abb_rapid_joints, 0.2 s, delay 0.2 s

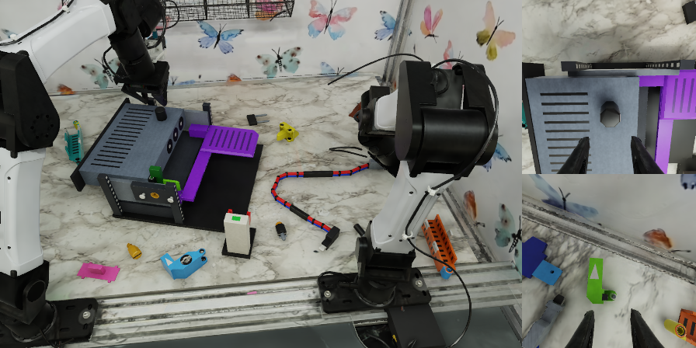R joints -11 86 39 -22 38 49, 265 -457 65, 17 -65 -74, -93 -35 10, 36. L joints -26 122 123 -76 -2 -11, 423 107 189, 25 -7 -97, -26 -96 0, 41. Camera -307 -70 685, 69 -6 -72, -10 -100 -1
T_ROB_R: MoveAbsJ [-10.7,86.4,39.3,-21.9,38.0,49.2], vmax, fine, tool0;
T_ROB_R: g_MoveTo 36.5;
T_ROB_L: MoveAbsJ [-25.6,122.4,123.3,-76.0,-2.2,-11.0], vmax, fine, tool0;
T_ROB_L: g_MoveTo 40.8;

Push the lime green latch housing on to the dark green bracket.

T_ROB_R: MoveAbsJ [-11.6,85.8,41.4,-18.4,38.8,49.3], vmax, fine, tool0;
T_ROB_R: g_MoveTo 37.1;
T_ROB_L: g_MoveTo 40.0;
